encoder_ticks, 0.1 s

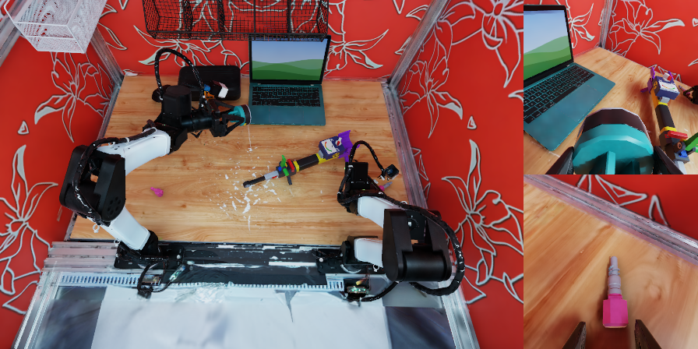R joints 2 72 16 0 43 45, 232 -412 27, 41 -67 -62, -85 -53 1, 38. L joints -17 95 57 16 45 4, 393 53 200, 42 -87 -27, -86 -47 20, 62. Camera -154 -33 869, 46 0 -89, 2 -100 1
2066,2869,2226,2048,2536,2563,38,1853,3129,2696,2234,2556,2092,62

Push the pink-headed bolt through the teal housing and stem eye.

2044,2896,2202,2128,2524,2538,37,1853,3129,2696,2234,2556,2092,50
